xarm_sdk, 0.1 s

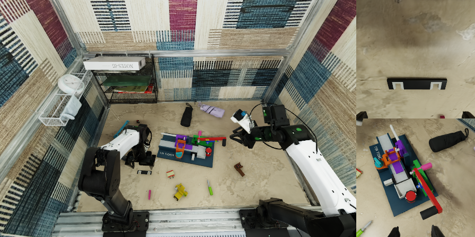R 282 -176 265, 44 58 -68, 79 -62 -2, 32. L 233 253 59, -20 2 -98, -8 -100 0, 89. Camera -109 69 863, 63 0 -78, -2 -100 -1
right.set_servo_cartesian([281.6, -175.8, 265.5, -178.7, -47.1, 51.1])
right.set_gripper_position(304)
left.set_servo_cartesian([233.0, 252.9, 59.0, 180.0, 11.5, -4.6])
left.set_gripper_position(846)

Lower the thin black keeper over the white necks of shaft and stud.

right.set_servo_cartesian([281.5, -175.8, 265.7, -178.7, -47.1, 51.1])
right.set_gripper_position(309)
left.set_servo_cartesian([235.1, 248.8, 39.4, 180.0, 9.5, -5.1])
left.set_gripper_position(850)
